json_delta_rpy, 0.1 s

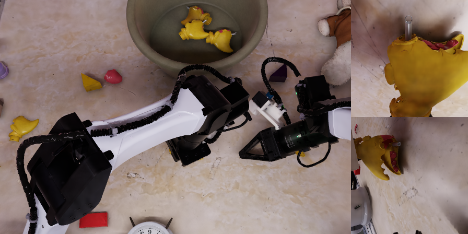R 244 -122 49, -13 81 -58, 33 -51 -79, 16. L 251 35 62, 4 28 -96, -87 -46 -17, 21. Camera -7 -1 850, 39 4 -92, 2 -100 -4

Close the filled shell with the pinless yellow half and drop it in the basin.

{"left": {"position": {"x": 0.4, "y": 0.2, "z": -1.2}, "grip": 0.11}}
